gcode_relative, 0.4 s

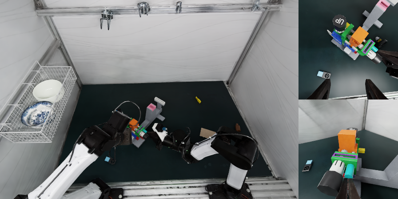R 265 73 119, 48 87 -15, 87 -49 -2, 0. L 210 192 223, 53 -11 -84, -5 -99 10, 59. Camera -129 82 875, 64 -2 -77, -4 -100 -1

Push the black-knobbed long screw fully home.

T1 G91 G1 X-0.1 Y0.0 Z-0.5 A-0.3 B-0.1 C0.3 S0.0
T2 G91 G1 X0.0 Y0.0 Z0.0 A0.0 B0.0 C0.0 S59.0
